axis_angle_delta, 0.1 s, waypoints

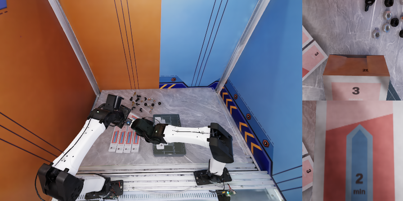R 299 73 182, 80 24 -56, 59 -54 61, 48. L 324 162 235, 54 -25 -80, 62 -53 58, 67. Camera -123 35 847, 67 -4 -74, -10 -99 -3

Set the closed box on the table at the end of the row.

right position: 0.0 0.1 0.0; rotation: 0.08 -0.01 1.00 0.5; gripper: 3.6
left position: 1.1 -0.3 -0.9; rotation: -0.03 -0.73 -0.68 1.4; gripper: 6.8
